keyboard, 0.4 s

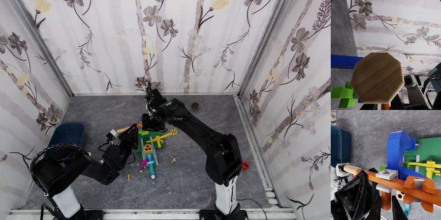R -94 700 467, -51 84 17, 86 48 19, 13. L -147 719 485, 30 -8 95, -16 -99 -3, 14. Camera 903, 0 77 64, 100 0 0

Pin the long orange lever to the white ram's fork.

R> f7 s14 k3 q1 l1 z15 L> d4 r1 e1 z14
